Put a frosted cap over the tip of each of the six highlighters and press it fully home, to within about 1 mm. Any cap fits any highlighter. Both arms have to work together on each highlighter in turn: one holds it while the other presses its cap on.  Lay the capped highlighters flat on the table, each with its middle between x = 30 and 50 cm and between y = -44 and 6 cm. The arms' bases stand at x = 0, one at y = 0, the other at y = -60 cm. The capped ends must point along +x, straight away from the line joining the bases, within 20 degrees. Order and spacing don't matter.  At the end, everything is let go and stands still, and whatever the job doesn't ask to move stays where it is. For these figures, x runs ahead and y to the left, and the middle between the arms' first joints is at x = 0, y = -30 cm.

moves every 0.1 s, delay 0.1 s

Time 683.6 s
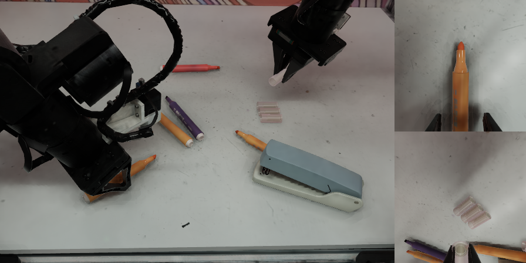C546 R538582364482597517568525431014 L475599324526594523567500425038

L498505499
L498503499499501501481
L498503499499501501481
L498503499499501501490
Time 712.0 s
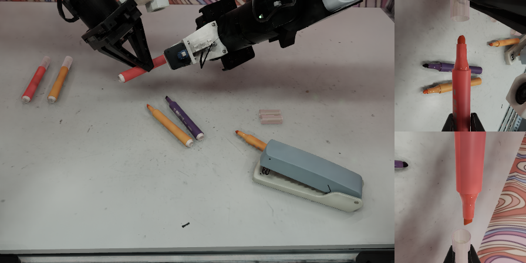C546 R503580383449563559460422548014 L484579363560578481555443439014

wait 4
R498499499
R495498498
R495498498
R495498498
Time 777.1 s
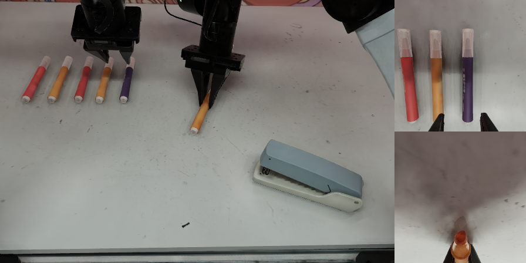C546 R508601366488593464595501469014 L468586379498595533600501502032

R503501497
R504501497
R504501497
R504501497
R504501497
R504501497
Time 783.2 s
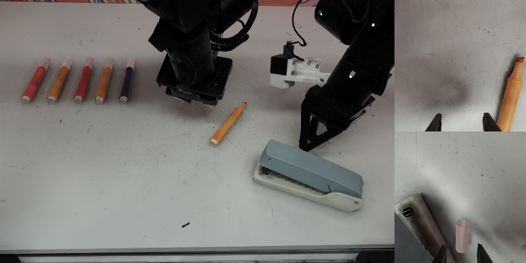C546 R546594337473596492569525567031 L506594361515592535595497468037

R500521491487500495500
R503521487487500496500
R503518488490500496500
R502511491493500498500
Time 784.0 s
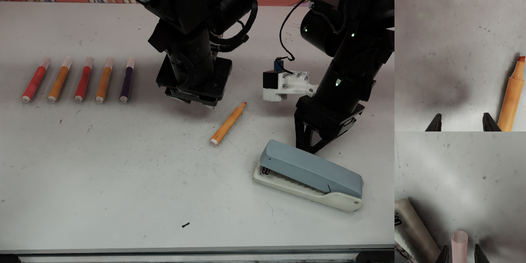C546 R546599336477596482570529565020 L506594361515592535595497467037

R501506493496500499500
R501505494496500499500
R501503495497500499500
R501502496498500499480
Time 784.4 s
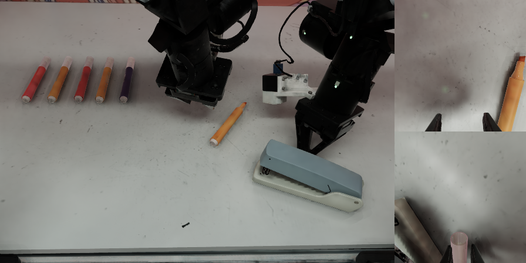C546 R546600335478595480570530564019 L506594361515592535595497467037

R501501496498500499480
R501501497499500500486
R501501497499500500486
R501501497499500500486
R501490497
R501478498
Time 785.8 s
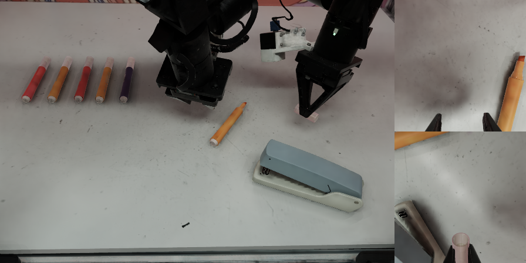C546 R547588351482596480566527570014 L506594360515592535594497467037

R518485544507488493490 L516495492500507500500
R518486541507489493490 L516495494500507500500
R517488534506490493490 L515495496500506500500
R515489528505491494490 L513497497499505500500
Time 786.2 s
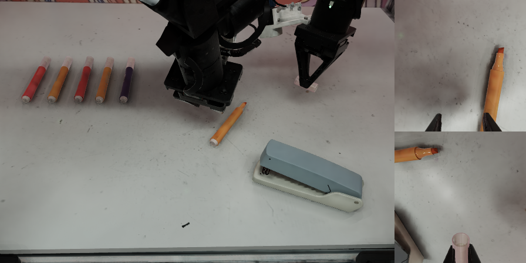C546 R550584366488598485560519577014 L511593357518592535592498460037

R513491521504493495490 L509499497498504501500
R511494513503495496490 L511502496498505501500
R510496507502496496490 L512505494498506501500
R509496505502497497490 L514508493498506501500
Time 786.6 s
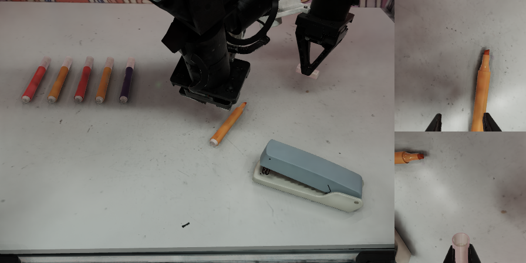C546 R551583369491599486557517580014 L513591357519591536590498456037

R508496507503498497490 L511509494497505501500
R507496508503498498490 L511509496497504501500
R507496508503498498490 L511509497497504501500
R506497507503499498490 L513510495497505501500
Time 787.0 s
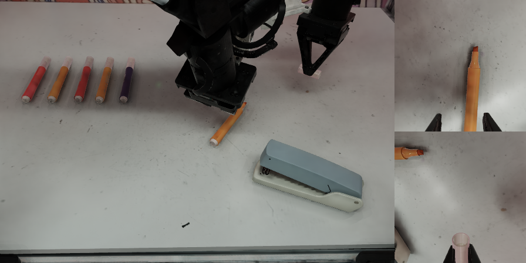C546 R552582370492599487556516581014 L515591355520591535588499453037

R504499504 L513510494497505501500
R502500502 L512511494497505501500
L509509497497503501500
L508508499497502500500
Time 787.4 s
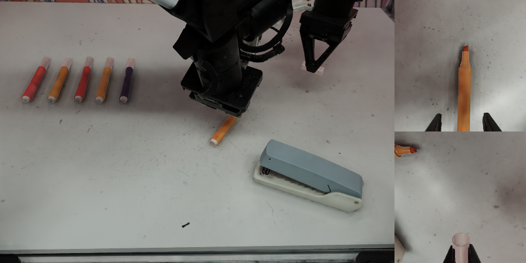C546 R553582371494599488556514582014 L517592354521592535587500450037

L507508499497501500500
L506508499497501500500
L506508499497501500500
L506508499497501500500
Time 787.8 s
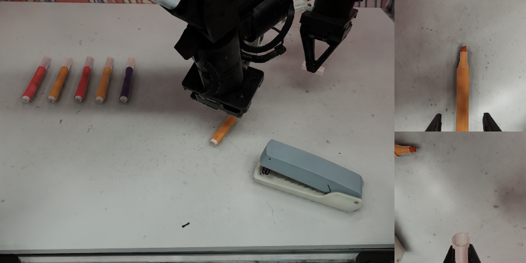C546 R553582371494599488556514582014 L517592354521592534586499449037

L504507499
L502504499
hold
hold
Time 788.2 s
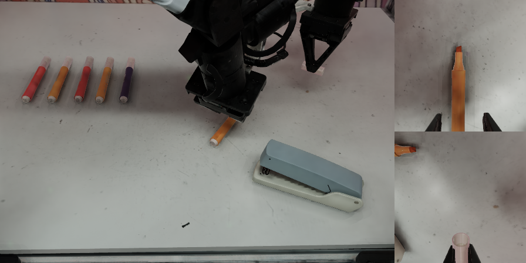C546 R553582371494599488556514582014 L519594354521592532586498449037

hold
hold
L498501500
L498501500
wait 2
L498506500499501502500
L497511499499501503500
L496518498498501504500
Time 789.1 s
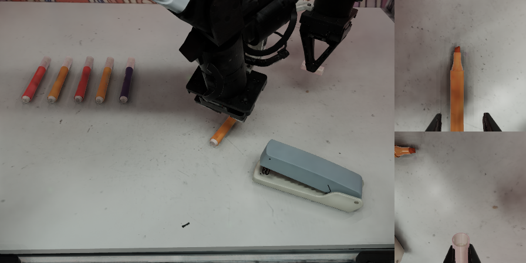C546 R553582371494599488556513582014 L519594353521593532586498448037

L495521498497501505500
L495518498497500504500
L496514498498500503500
L498507498
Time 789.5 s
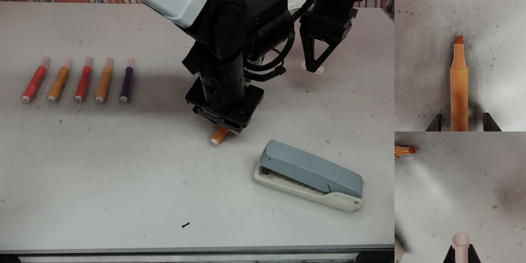C546 R553582371494599488556513582014 L518600353517594529585501448037

L499503499
L499502500500500500482
L499502500500500500482
L499502500500500501490
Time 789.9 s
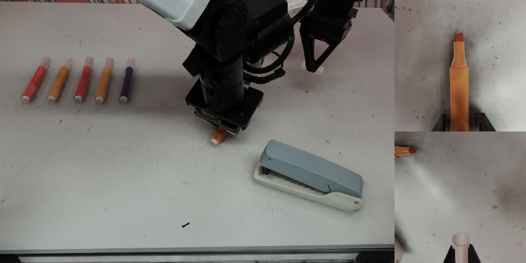C546 R553582371494599488556513582014 L517601352516594528585501447020

L499502499
L499502500
L499502500
L499502500499500500480
L499502499499500500480
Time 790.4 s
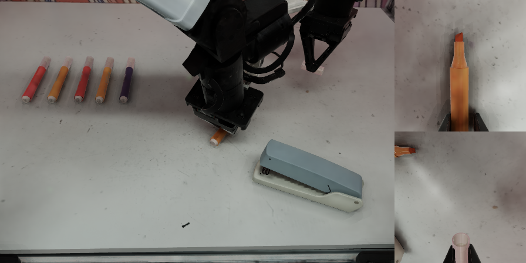C546 R553582371494599488556513582014 L518601352516595528585501447017

L499502499500500500486
L499502499500500501486
L499502499500500501486
L499492500
L499481500
L494472501498501499490
L492465503498502496490
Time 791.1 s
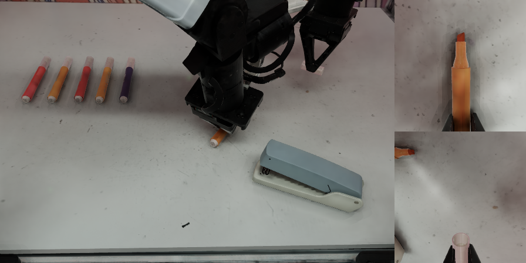C546 R553582371493599488556513582014 L517601352515595527585502447015

L481462507495506490490
L472457512494509484490
L477462508496508485490
R493499502504494498490 L478466507495511484490
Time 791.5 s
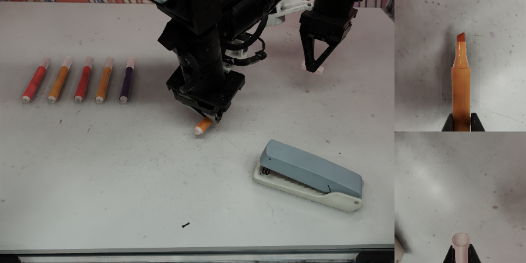C546 R553582371493599488556513582014 L506594356521596519584492446015

R486499505508488495490 L481470504493514483490
R488499505508488495490 L486474500494513485490
R485498506511484494490 L479470504493512484490
R487497508513483493490 L477468502491514482490
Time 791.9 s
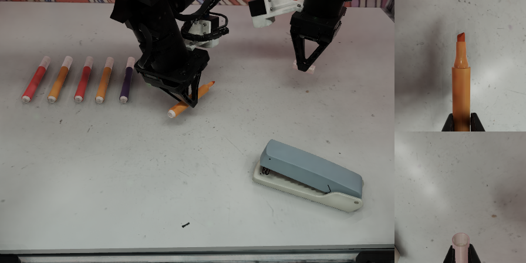C546 R548583372496600493548508587014 L499591360533594510578479441015

R492497506511486493490 L483471497493513484490
R490496506513484493490 L479468499492513484490
R488495507515483493490 L478464499491515482490
R492495506513486494490 L487465498493513484490
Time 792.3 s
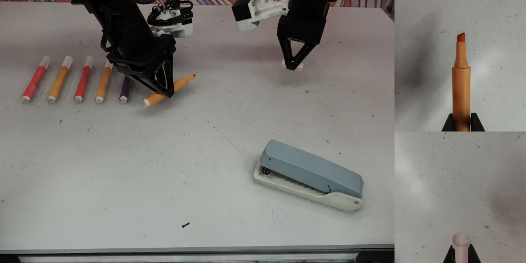C546 R544583374501600502535497594014 L490588361543590496569464438015

R489494508515484495490 L484469502494510486490
R488494510517482495490 L483478499493508488490
R484494511519479495490 L490484495493507491490
R479493513520477496490 L496487495495505493490
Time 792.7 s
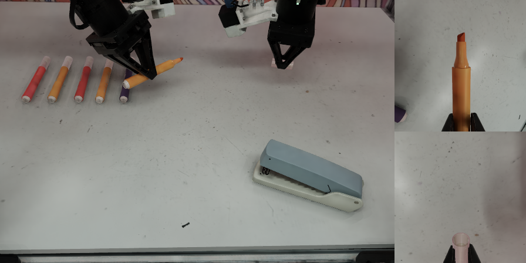C546 R539583375503599514519485597014 L482583364551585489563455436014

R478491516522477497490 L503488493497504494490
R479491517523478498490 L507487493499504494490
R479490517523478499490 L507487495499503494490
R477489519524478501490 L507488496499502495490
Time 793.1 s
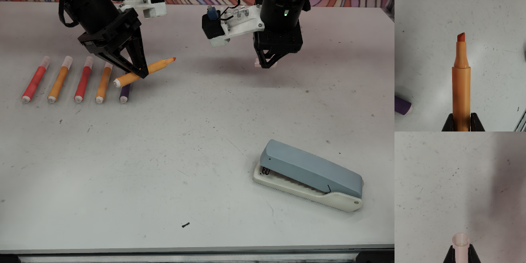C546 R533583376499596527500473596014 L481582364552585487561453436014

R475488520524478502490 L506489497500501496490
R474487520524478503490 L504492498
R472485520525477505490 L502494498
R471484520525477506490 L501495499
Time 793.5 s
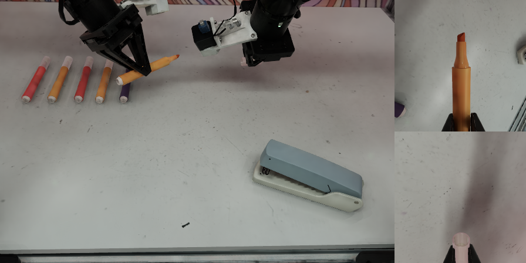C546 R527584379490591541481458589014 L482581363554583485558450436014

R469482519525477508490 L501496500
R467481519524477509490 L500496500
R465480518524476511490 L500496501
R465478517524476512490 L499496501
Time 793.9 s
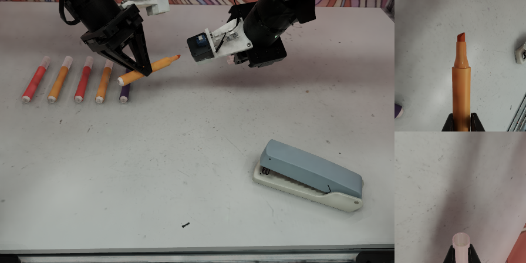C546 R520585382473581552465442573014 L483580363555582485558450436014

R464478514523477513490 L499497501
R463478511522479513490
R471480509517485510490
R475484503513491507490
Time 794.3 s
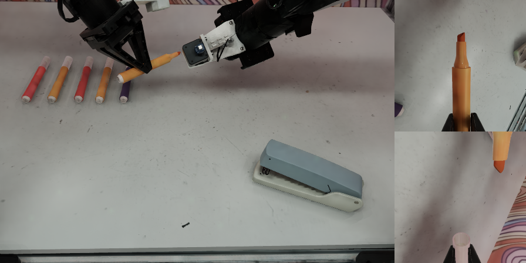C546 R512583384457571555459430558014 L483579363555582486558450435014

R479489498509495505490
R481493494507497504490
R484496493505498503490
R488495496505500503490
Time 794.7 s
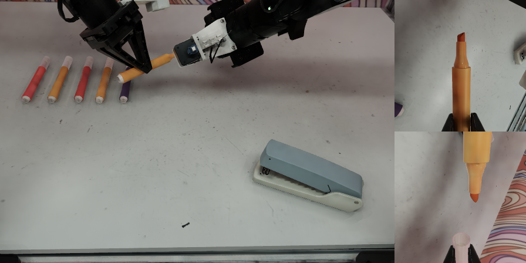C546 R507580383450567556457426552014 L483579363555582486558450435014

R490494498505501503490
R491495498505502503490
R491495498505502502490
R492495499505503502490
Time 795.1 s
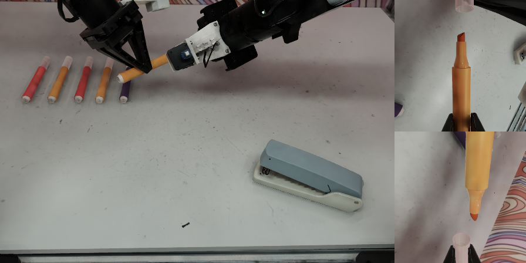C546 R504580381449566555456425550014 L483579363555582486558450435014

R495495501504503503490
R497494503504503503490
R499495504504503503490
R499494504504503503490
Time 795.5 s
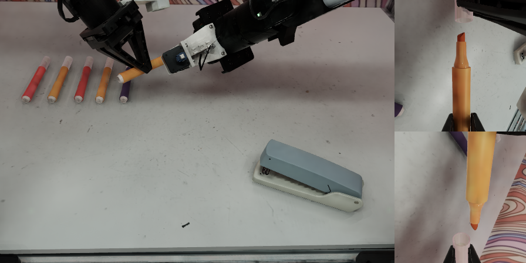C546 R503581380449566555456425550014 L483579363555582486558450435014

R499495504504503503490
R499494504504503503490
R499495504504503502490
R498494503504502502490
R498494502503501502490
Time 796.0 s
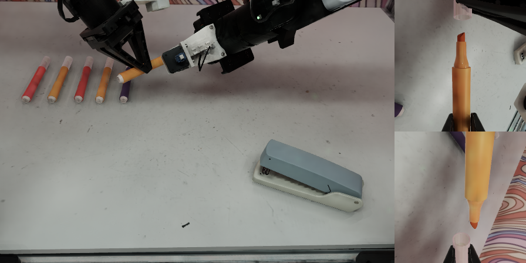C546 R503580380450565558458424549014 L483579363555582486558450435014

R499496501
R499497501
R500497500
hold
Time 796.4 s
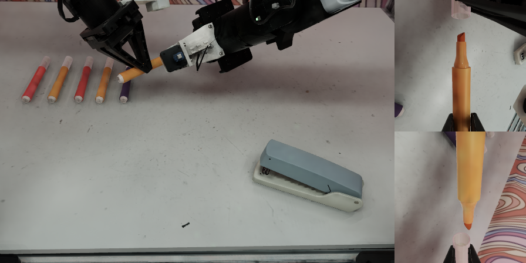C546 R502580381449563559460422548014 L483579363555582486558450435014

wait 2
R497498498500498500490
R494496498499497500490
R493495497499496500490
R493496498499496500490
R494495499500497501490
R495495499500497500490
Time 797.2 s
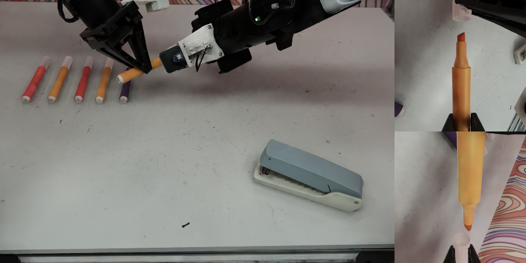C546 R502580380449563558459423549014 L483579363555582486558450435014

R495495500
R495495500
R495495500
R497496500
hold
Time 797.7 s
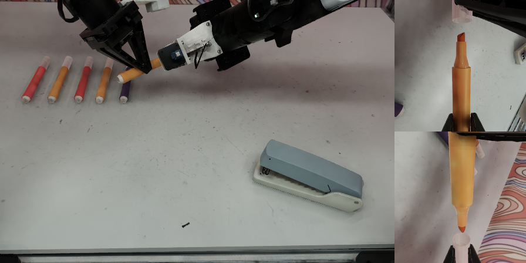C546 R500578380447563557459422548014 L483579363555582486558450435014

hold
hold
hold
hold
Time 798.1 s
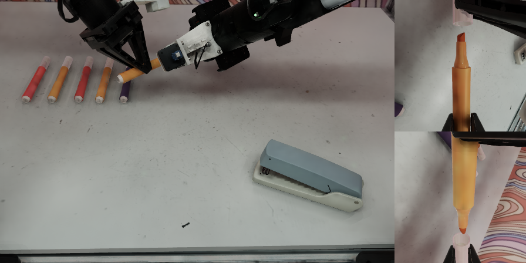C546 R501579380447564556458423548014 L483579363555582486558450435014

hold
R498499499
R495499497500499501490
R493499495
R492499494500498501490
R488500491
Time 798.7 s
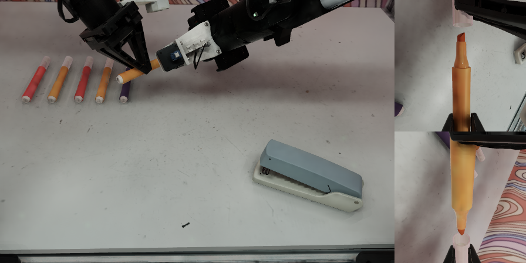C546 R500579379447564556457423547014 L483580363555582486558450436014

R484500488499498502490
R480500485499498503490
R482499487499500503490
R486499491
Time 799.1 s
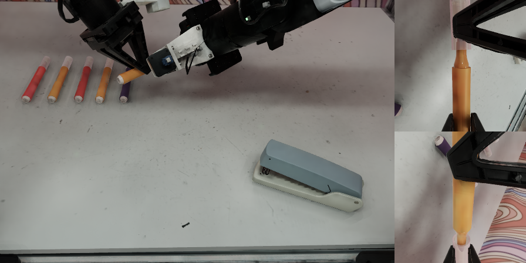C546 R496579376447564556457423548014 L483579362555582485558450436014

R485499490499498503490
R483499489499496503490
R484500489499496503490
R485500490499496503490
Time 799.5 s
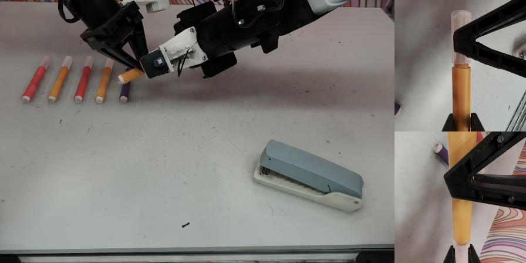C546 R495579375447564556458423549014 L483579362555582485558450436014

R483499489499495503490
R481500487499494503490
R480499486499494503490
R480499487499494504490 L501500502
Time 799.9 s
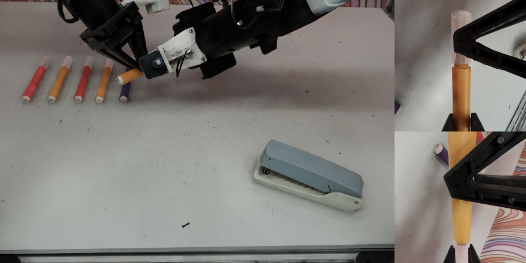C546 R495579374448564556459423549014 L483580362555582485558450436014

R481499488499494504490 L501500502
R481499488499493504490 L502500502
R481499488499493504490 L501500503
R481498488500493504490 L501500503
R481499488499493504490 L501500503
R482499489499493504490 L502499502
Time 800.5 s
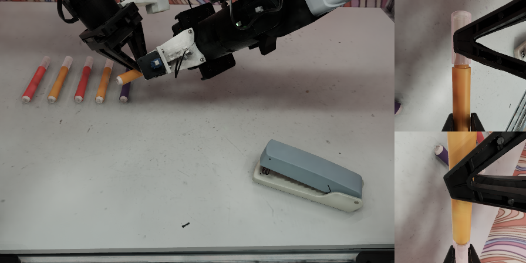C546 R494579374448564556459424550014 L483580362554583485558450436014

R483498490500493503490 L502499503
R484498491500494503490 L502499504
R487497494500494503490 L503499506
R488497494500494503490 L504499506502500498490
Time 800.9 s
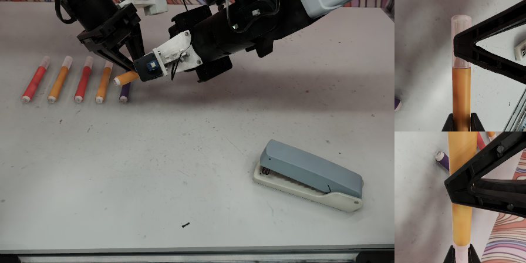C546 R493580373447564555459424550014 L482580361553583484559450437014

R488496494500494503490 L504498506502500498490
R489496494500494503490 L504498506502500498490
R489496494500494502490 L504498506502500498490
R489496494500495502490 L504498506503500498490
R489496494500495502490 L505498507503500498490
R490496494500495502490 L505498507503500498490
R490496494501495502490 L505498507503500497490
R490496495501495502490 L505498507503500497490
R490496495501495502490 L506498507503500497490
R491496495500495502490 L506498507503500497490
R491496495500495502490 L506498507503500497490
R491496495500495502490 L506498507503500497490
R491496495500495502490 L506498507503500497490
R491496495500495502490 L506498507503500497490
R491496495501495502490 L506498507503500497490
R496496499501496501490 L506498507503500497490
R502496504502498500490 L506498507503500497490
R505496506 L506498507503500497490
R507496508503499500490 L506498507503500497490
R508496509503499500519 L506498507503500497490
R508497508502499500519 L505498506503500498490
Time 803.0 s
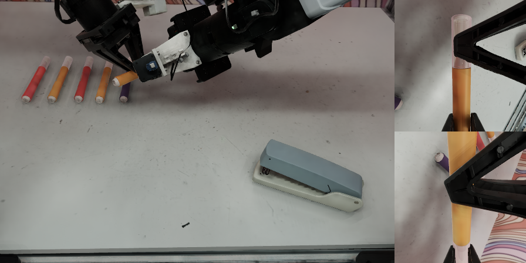C546 R493580373447564556459423549015 L482580362553583484559450437014

R522495511501500500516 L505501508504496500490
R547495522502506497500 L501505501500491504490
R566494530502510496500 L497508498499487506490
R564498527502512495500 L493507494498489507490
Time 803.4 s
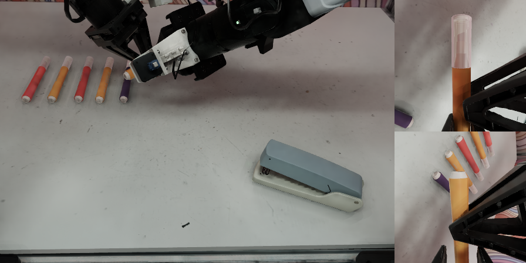C546 R492575373437560550458420543031 L485582367556583494561454436014

R563513520500511493500 L492503496500488507490
R563529514498510492500 L493499500502487508490
R570538514498511492500 L493500500502485509490
R564530516499512492500 L492500498501488508490
